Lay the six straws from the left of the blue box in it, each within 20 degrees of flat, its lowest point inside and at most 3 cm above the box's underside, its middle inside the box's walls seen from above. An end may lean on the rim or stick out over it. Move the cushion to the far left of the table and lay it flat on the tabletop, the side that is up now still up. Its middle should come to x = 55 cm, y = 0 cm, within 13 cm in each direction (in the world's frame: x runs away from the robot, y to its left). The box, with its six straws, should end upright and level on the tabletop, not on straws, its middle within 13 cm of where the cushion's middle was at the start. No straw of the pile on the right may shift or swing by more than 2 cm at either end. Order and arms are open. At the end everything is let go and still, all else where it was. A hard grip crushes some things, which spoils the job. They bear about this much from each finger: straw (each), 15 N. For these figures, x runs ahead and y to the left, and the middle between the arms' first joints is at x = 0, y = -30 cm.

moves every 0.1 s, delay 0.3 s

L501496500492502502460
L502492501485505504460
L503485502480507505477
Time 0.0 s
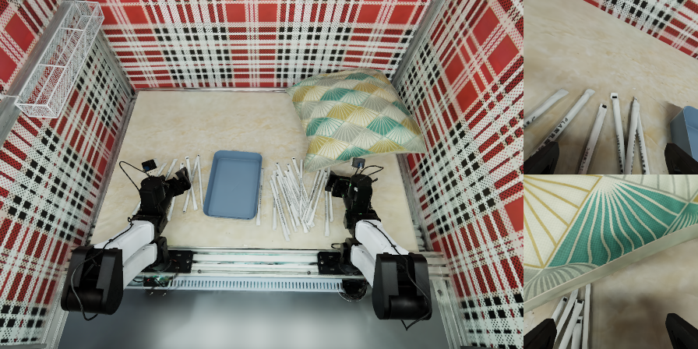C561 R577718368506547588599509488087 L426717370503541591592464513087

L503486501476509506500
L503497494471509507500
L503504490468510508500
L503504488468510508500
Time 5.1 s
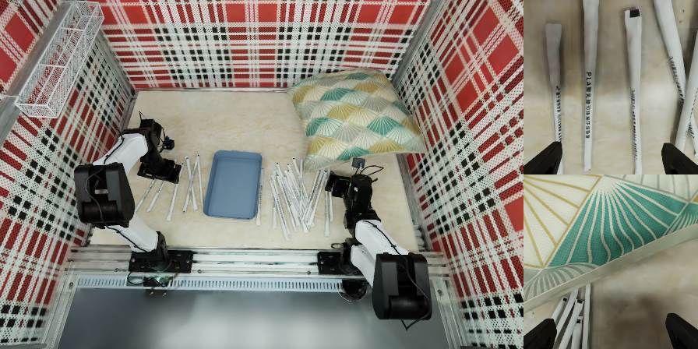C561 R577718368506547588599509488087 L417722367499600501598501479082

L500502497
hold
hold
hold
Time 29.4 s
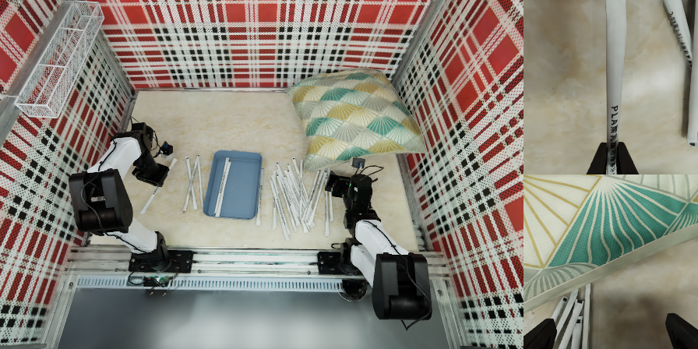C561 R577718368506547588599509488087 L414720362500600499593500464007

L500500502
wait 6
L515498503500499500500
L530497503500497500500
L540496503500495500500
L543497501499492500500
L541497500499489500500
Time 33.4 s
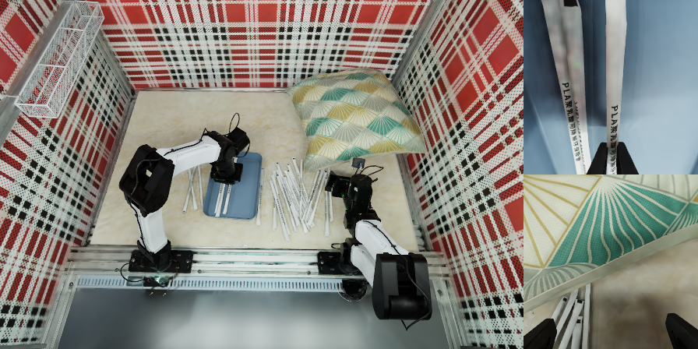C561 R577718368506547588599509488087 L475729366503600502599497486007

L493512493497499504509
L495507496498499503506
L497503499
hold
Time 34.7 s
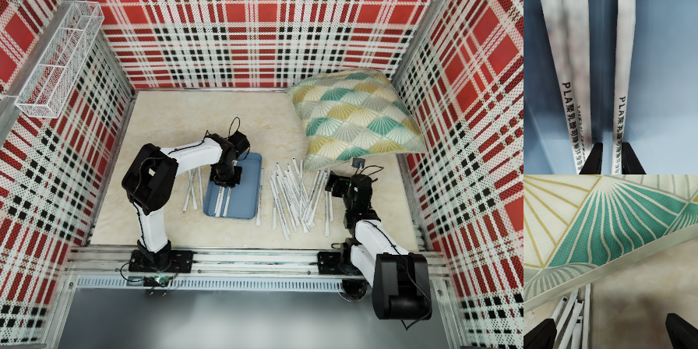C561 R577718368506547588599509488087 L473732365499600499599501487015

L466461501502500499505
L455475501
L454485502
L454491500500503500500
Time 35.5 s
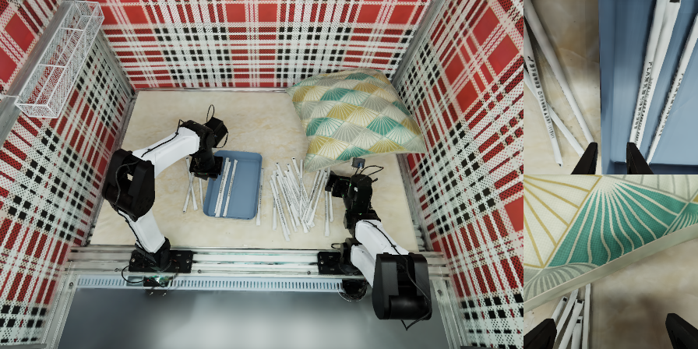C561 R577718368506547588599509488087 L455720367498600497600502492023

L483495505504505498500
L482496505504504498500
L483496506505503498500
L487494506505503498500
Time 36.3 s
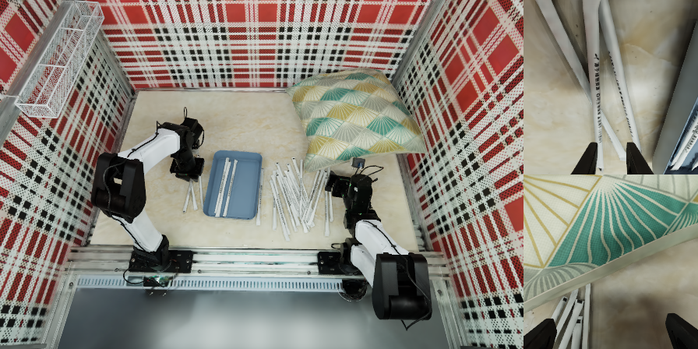C561 R577718368506547588599509488087 L442722367498600495599502490023

L491493505505502498500
L494491505505502498500
L497490505505502498500
L499490505505502498500
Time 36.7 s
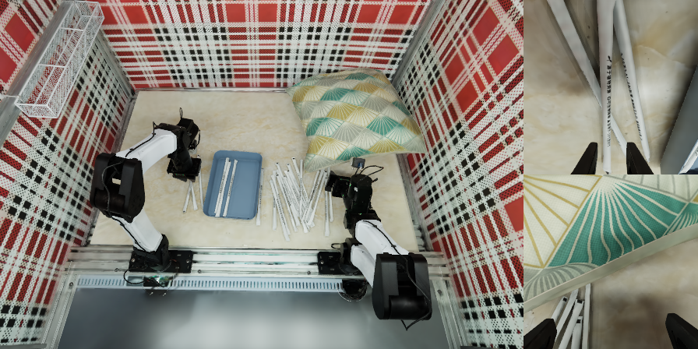C561 R577718368506547588599509488087 L438724367498600495599501490023

L499490504505502498500
L499490504505501498500
L499491504504501498500
L499492504504501498500
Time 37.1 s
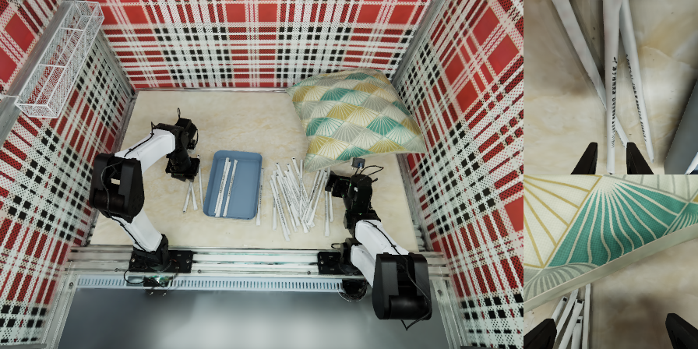C561 R577718368506547588599509488087 L438724367498600495599501489023

L500496503
L501498502
hold
hold
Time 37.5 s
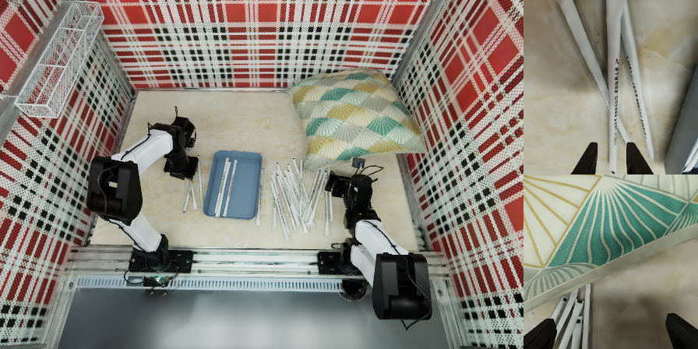C561 R577718368506547588599509488087 L437721368499600499599501488023

hold
L501509500
L501517500
L501522499
L502521500499499500500
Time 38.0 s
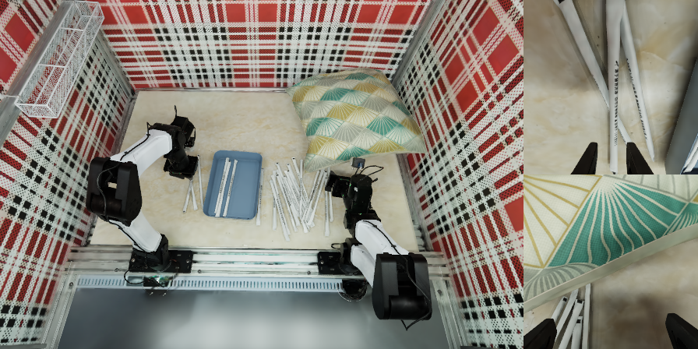C561 R577718368506547588599509488087 L437721369499600500599501488023

L502519502
L502516502
L502517500
L501516499
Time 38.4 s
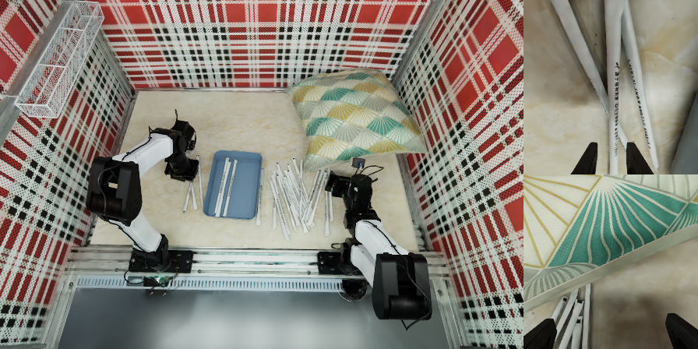C561 R577718368506547588599509488087 L437726368500600501599500488023

L501517498
L501518498497499501500
L501518498497499501500
L501516498497499501500
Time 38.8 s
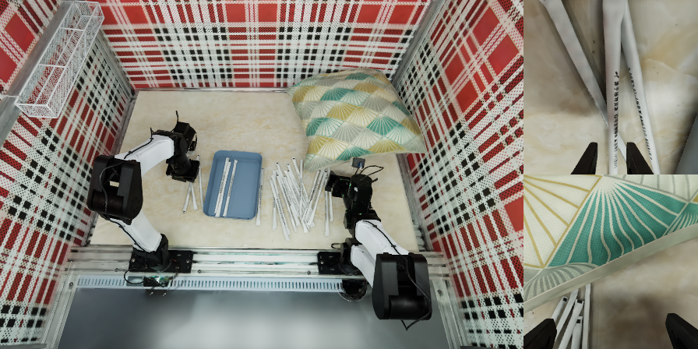C561 R577718368506547588599509488087 L437728369500600502599500487023

L501512498
L501510498
L501509497497499501500
L501509497497499501500
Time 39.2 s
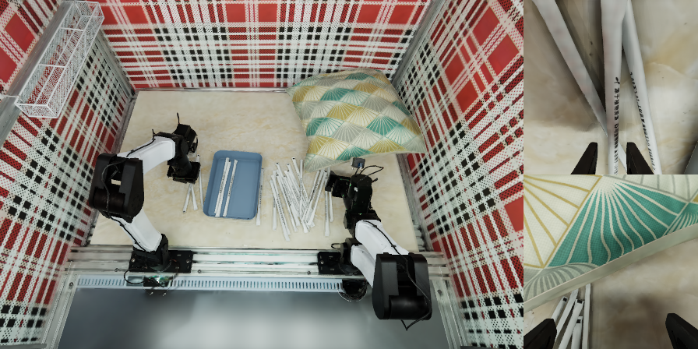C561 R577718368506547588599509488087 L438731369500600502599500487023

L500509496497499501500
L500508496497499501500
L500504497
hold
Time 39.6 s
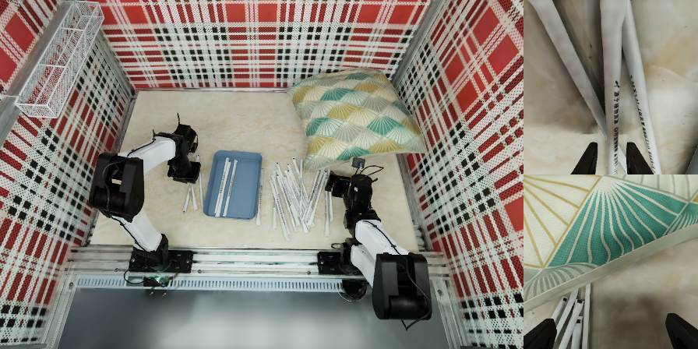C561 R577718368506547588599509488087 L438731369500600501599500488023

hold
hold
L501500500500500500484
L500500500500500500484
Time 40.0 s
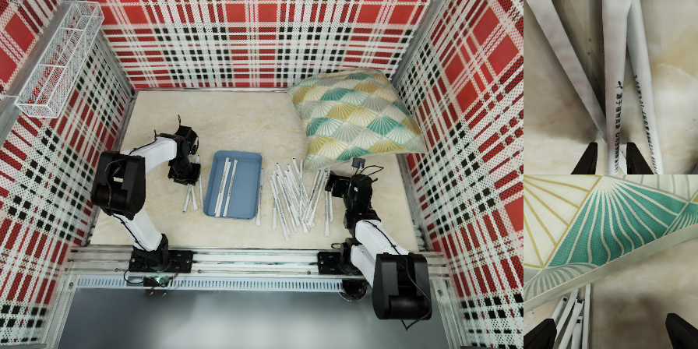C561 R577718368506547588599509488087 L437733368499600499599500489023

L500500500500500500492
hold
hold
hold
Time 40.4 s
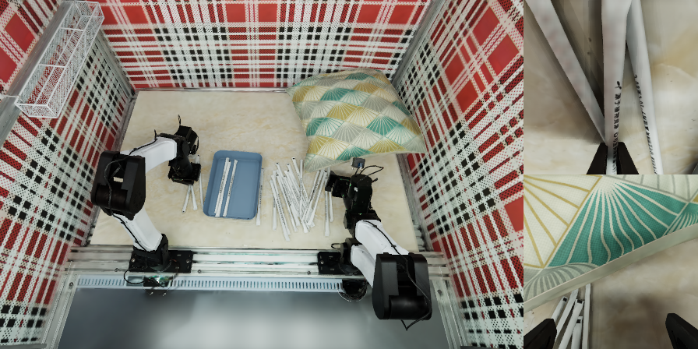C561 R577718368506547588599509488087 L437733368499600499599500489007

L500487500
L500474500
L500461500
L501452502
L501461501
L500474498
L499486495
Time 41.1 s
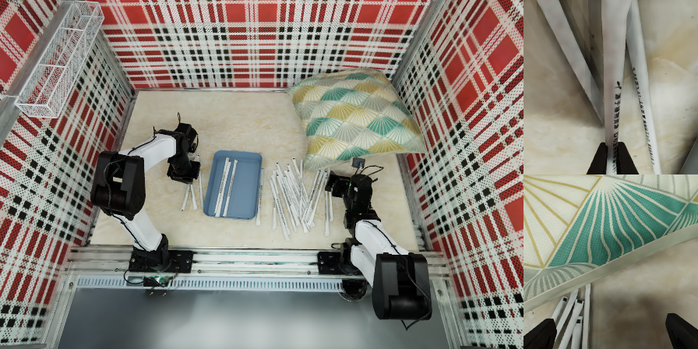C561 R577718368506547588599509488087 L438727369499600498599501489007

L499490496
L500490500
L500490501
L501490502
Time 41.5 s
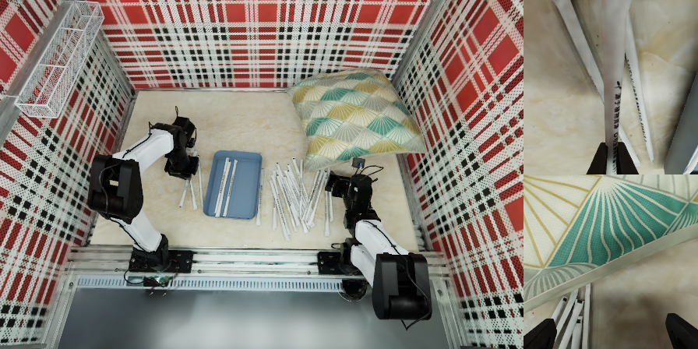C561 R577718368506547588599509488087 L437722368499600497599501489007

L501491503
L501495503
L500499502
hold
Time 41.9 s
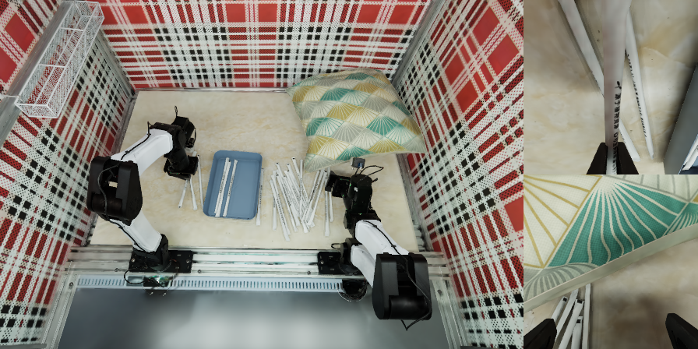C561 R577718368506547588599509488087 L437720368499600499599501489007

hold
L515499499
L530497498
L540496497
L541498497
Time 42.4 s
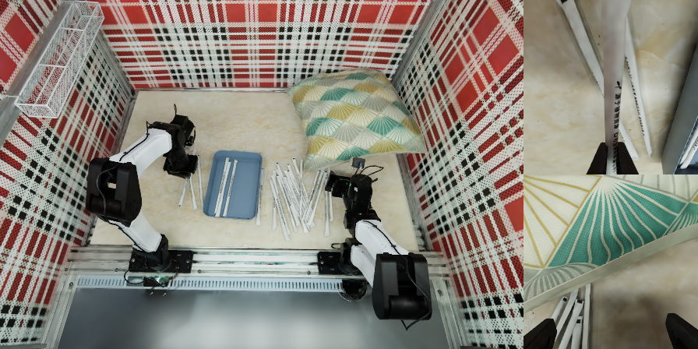C561 R577718368506547588599509488087 L438720368499600499599501489007

L540502496498497500500
L538506495497497501500
L539508495496497501500
L540508495496496501500
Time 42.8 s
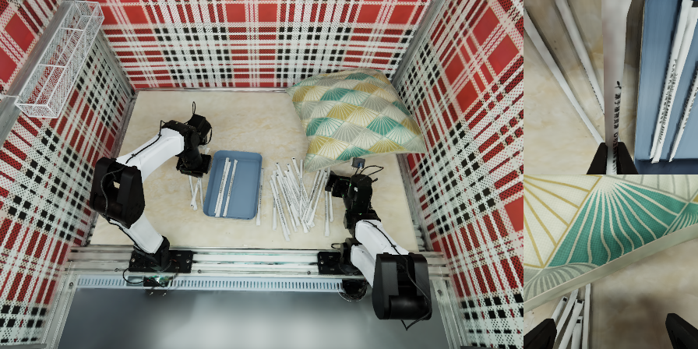C561 R577718368506547588599509488087 L453716367501600503599500485007

L540508496497496501500
L539511496497496501500
L536514496497497502500
L524514497497497502500
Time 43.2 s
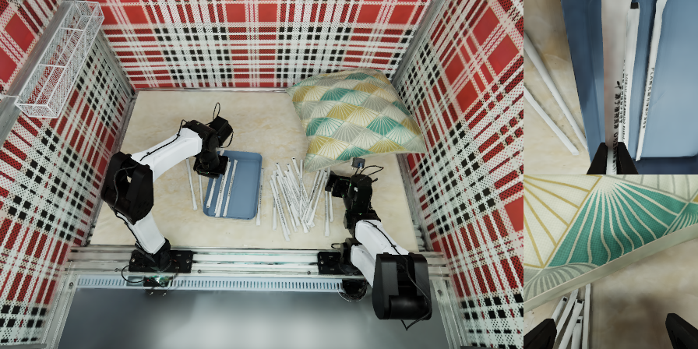C561 R577718368506547588599509488087 L467716366501600502599499484007

L513522498497497502500
L505527499498497502500
L503531501498497502500
L502534499498498502500
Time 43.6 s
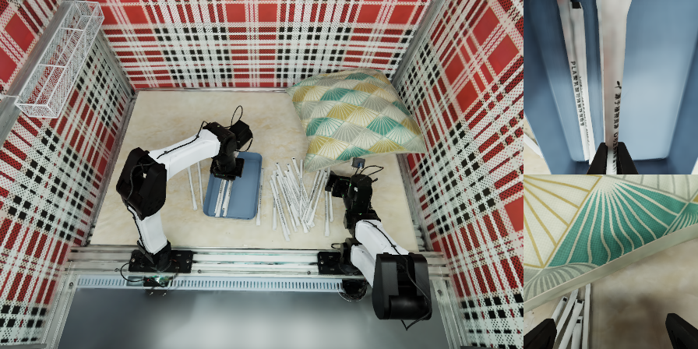C561 R577718368506547588599509488087 L477718364501600501599499485007

L501532498498499502500
L502528498
L502525499
L500522499
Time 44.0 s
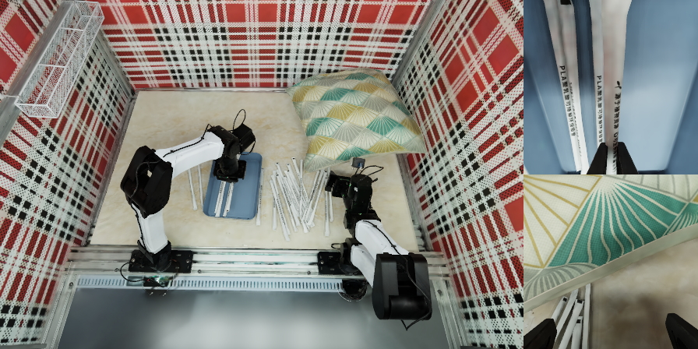C561 R577718368506547588599509488087 L478723364501600501599499487007

L498522498498500502500
L497523497497500503500
L497524497497500503500
L496523496497500503500
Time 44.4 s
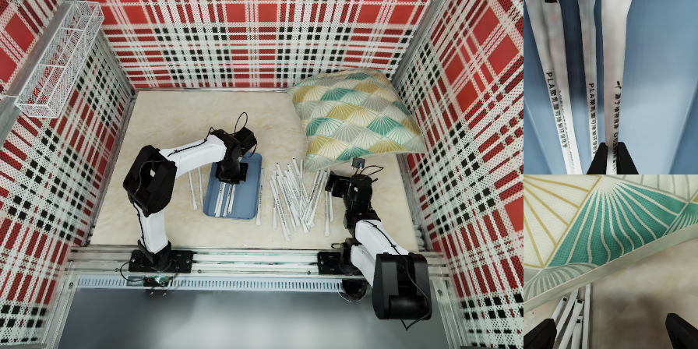C561 R577718368506547588599509488087 L479726365502600502599499487007

L496520496497500503500
L496517496498500502500
L497516496498500502500
L496516496497500503500
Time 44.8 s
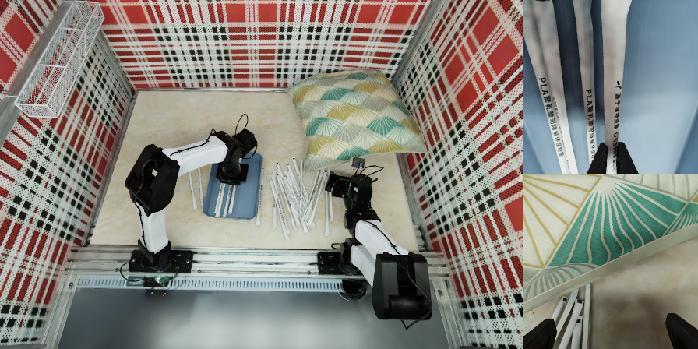C561 R577718368506547588599509488087 L479728365501600501599499487007

L496514496497500503509
L496513496498500502509
L497508497499500502506
L499503499
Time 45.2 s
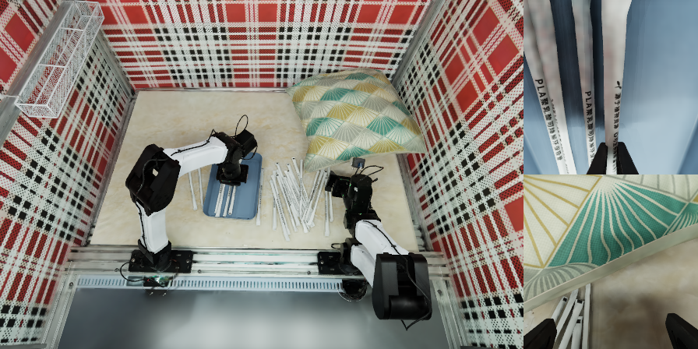C561 R577718368506547588599509488087 L479730365501600501599499487009

hold
L500499502
L500499502
L500499502
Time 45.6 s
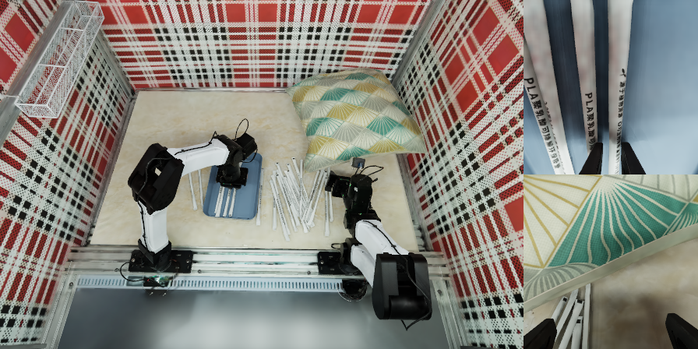C561 R577718368506547588599509488087 L479733363499600499599501487014

L500499502
L500499502
L501499502
L501499502
L501499501
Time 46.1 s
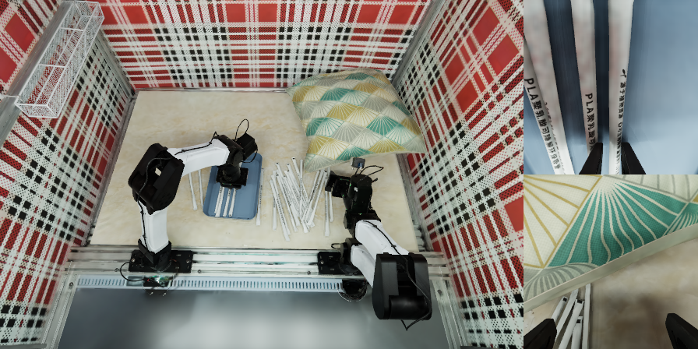C561 R577718368506547588599509488087 L478733364499600499599501487014

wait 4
L499477501
L498455501
L487450502500497499540
L474453499499494500540
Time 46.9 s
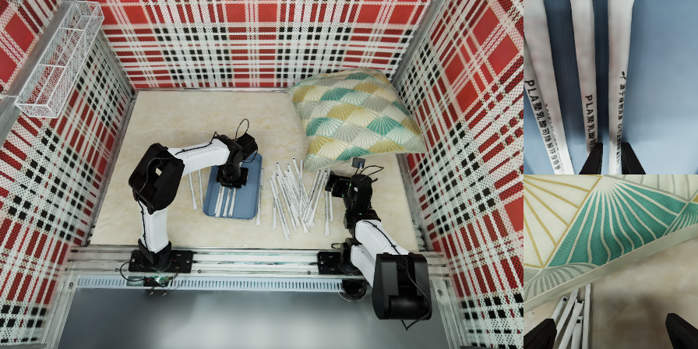C561 R577718368506547588599509488087 L479732364499600499599501487014

L457470497498491501526
L450482499497490501506
L451491500498490500500
L451497497498491501500
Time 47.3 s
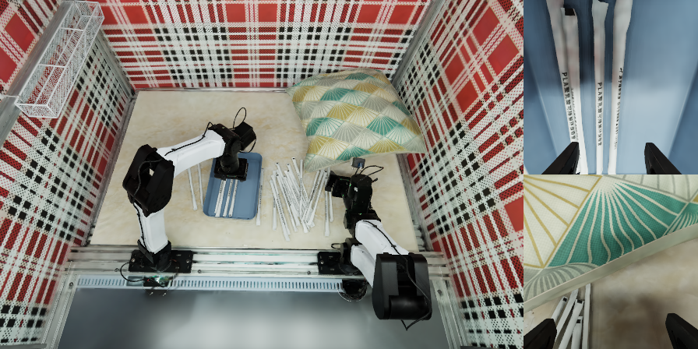C561 R577718368506547588599509488087 L475719367500600501600500492056

L453498497498493500500
L457497499499494499500
L469496499500497499500
L475497498500498499500
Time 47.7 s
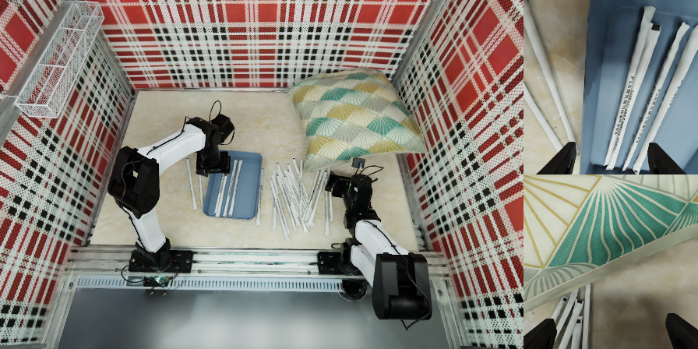C561 R577718368506547588599509488087 L460718370499600499600501507059

L479499497500498499500
L479499497500497499500
L480499498501497499500
L484498498501498498500
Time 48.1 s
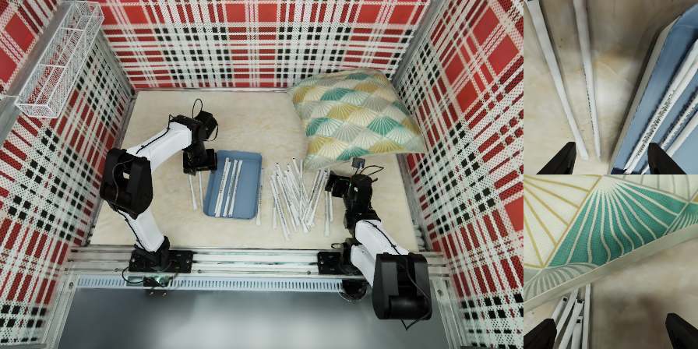C561 R577718368506547588599509488087 L451719371498600499599502513059

L488497497
L489497497501500498500
L490497496501500498500
L490497496501499498500
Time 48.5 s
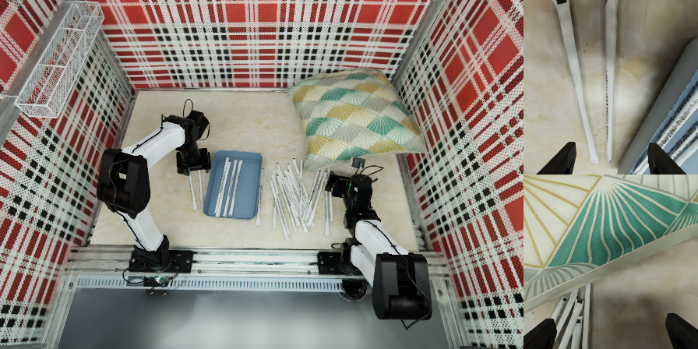C561 R577718368506547588599509488087 L445719372498600498598502518059

L490497496
L493497496
L496497496
L498496495
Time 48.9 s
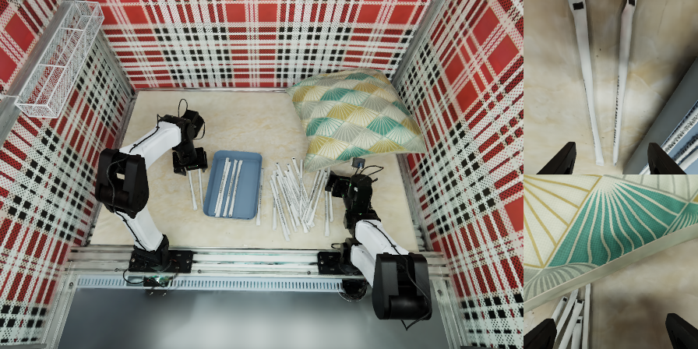C561 R577718368506547588599509488087 L442720373498600498598502521059

L499496495
L499496495
L499496495
L499497496
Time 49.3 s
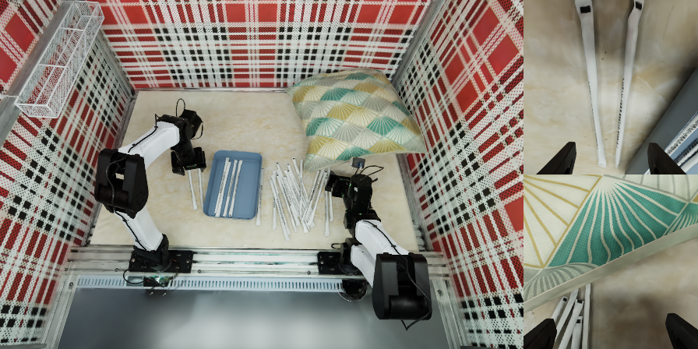C561 R577718368506547588599509488087 L442720373498600498598502521059

L500498497
L500500498
hold
hold
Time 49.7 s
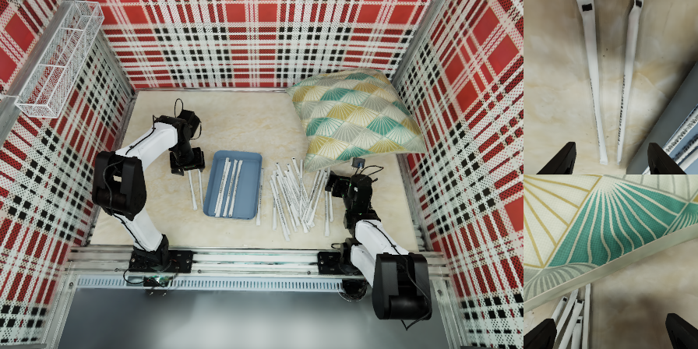C561 R577718368506547588599509488087 L441718372499600499598501520059

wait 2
L500512500
L500523500
L500522500
L501522504
